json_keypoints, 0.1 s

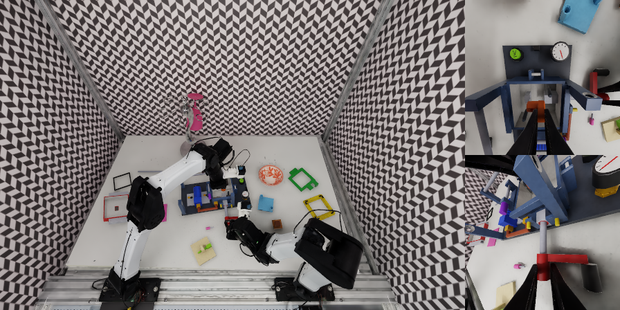R 229 -41 30, 63 52 -58, 14 -81 -57, 20. L 369 -16 89, 5 -24 -97, -98 -17 -1, 9. Camera -107 -60 880, 63 0 -77, 0 -100 -1
{"right": {"points": [153.2, -103.1, 99.5, 225.7, -24.7, 41.1, 231.4, -57.2, 18.3]}, "left": {"points": [363.2, 12.6, 205.3, 355.0, -18.5, 88.8, 383.6, -13.5, 89.1]}}

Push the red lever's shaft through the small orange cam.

{"right": {"points": [152.9, -103.5, 99.2, 226.2, -29.5, 37.9, 230.3, -52.8, 21.4]}, "left": {"points": [363.2, 12.6, 205.3, 359.5, -17.8, 88.8, 379.2, -14.3, 89.0]}}
